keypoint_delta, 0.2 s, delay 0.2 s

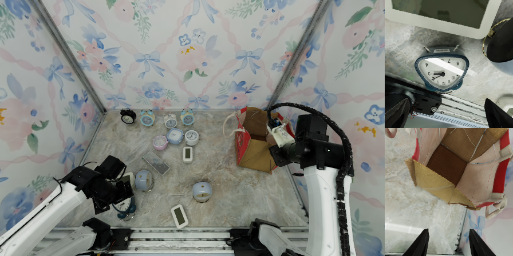R 325 507 298, 14 84 52, 92 -31 25, 49. L -295 689 170, 5 100 0, 87 -4 48, 92. Camera 796, 0 78 63, 100 0 0

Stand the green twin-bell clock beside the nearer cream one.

R501513480492476540510494502 L499516498485507502489495495
